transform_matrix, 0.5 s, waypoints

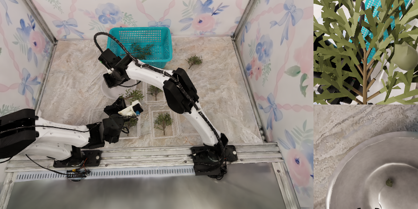R 356 165 86, 30 42 -86, 53 -82 -22, 11. L 222 103 144, 98 -11 -16, -20 -41 -89, 7. Camera -169 -39 838, 46 -2 -89, -4 -100 0
right matrix: 0.797 0.525 0.297 0.356 0.383 -0.821 0.424 0.165 0.466 -0.224 -0.856 0.086; gripper: 0.011
left matrix: -0.034 -0.195 0.980 0.222 -0.904 -0.412 -0.114 0.103 0.426 -0.890 -0.162 0.144; gripper: 0.007

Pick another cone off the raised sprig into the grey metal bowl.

right matrix: 0.770 0.555 0.315 0.363 0.428 -0.815 0.390 0.169 0.473 -0.165 -0.865 0.048; gripper: 0.000
left matrix: 0.072 -0.185 0.980 0.223 -0.571 -0.814 -0.112 0.103 0.818 -0.551 -0.164 0.144; gripper: 0.000
